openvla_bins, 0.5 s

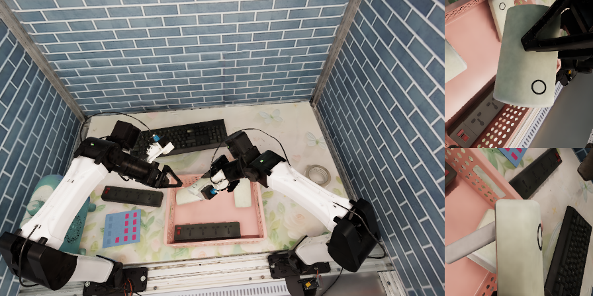R -48 102 782, -74 31 59, -50 -85 -17, 28. L -154 103 725, 74 41 53, 59 -3 -81, 85. Camera 904, -1 -57 -82

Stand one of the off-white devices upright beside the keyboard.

125 127 124 143 112 113 0 128 128 128 128 129 128 241
